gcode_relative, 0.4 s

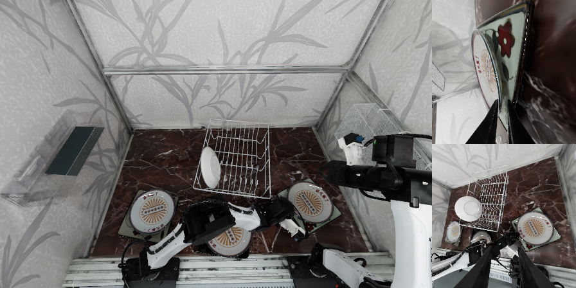R 207 -283 350, 60 25 -76, 0 -95 -32, 40. L 207 -260 36, 36 -75 -56, -26 49 -83, 14. Camera -114 66 876, 64 -1 -77, -1 -100 0

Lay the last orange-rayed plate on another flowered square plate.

T1 G91 G1 X0.0 Y0.0 Z0.0 A0.0 B0.0 C0.0 S40.4
T2 G91 G1 X-7.9 Y29.7 Z57.9 A0.2 B0.3 C-0.3 S26.5
